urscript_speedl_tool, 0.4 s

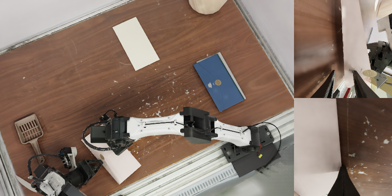R -87 1385 240, 0 100 1, 76 -1 65, 0. L -180 1364 154, 65 60 47, 47 -80 37, 44. Camera 1398, 0 96 29, 100 0 0

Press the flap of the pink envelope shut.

speedl(in_tool([0.000, 0.000, 0.000, 0.00, 0.00, 0.00]), a=5) # right
rq_move(255) # right
speedl(in_tool([0.001, 0.037, 0.067, 0.00, 0.00, 0.01]), a=5) # left
rq_move(136) # left
